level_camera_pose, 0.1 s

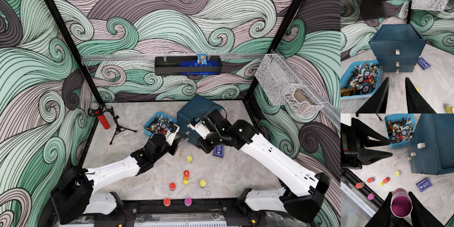R 133 622 359, -31 88 36, 74 -1 67, 33. L 28 671 421, 61 34 72, 76 1 -65, 32. Camera 871, -1 76 65, 100 1 0
R533655340469588536574499567033 L507668355561534572576501435032

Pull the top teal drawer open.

R533653339466587536573500569000 L508668356560534573577500436032
